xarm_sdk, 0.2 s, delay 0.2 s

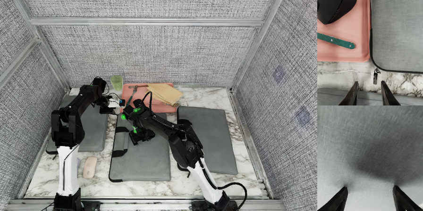R 314 27 51, 1 2 -100, 44 -90 -1, 68. L 515 214 55, 21 -31 -93, -98 -1 -21, 33. Camera -116 -54 887, 63 0 -78, 0 -100 0
right.set_servo_cartesian([314.2, 27.2, 50.8, -179.4, -0.9, 26.3])
right.set_gripper_position(624)
left.set_servo_cartesian([514.8, 213.8, 54.9, -167.1, -17.5, -93.2])
left.set_gripper_position(302)

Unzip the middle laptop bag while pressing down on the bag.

right.set_servo_cartesian([311.4, 24.5, 39.4, -180.2, 0.7, 26.3])
right.set_gripper_position(616)
left.set_servo_cartesian([503.6, 220.5, 72.3, -169.0, -17.2, -91.9])
left.set_gripper_position(308)
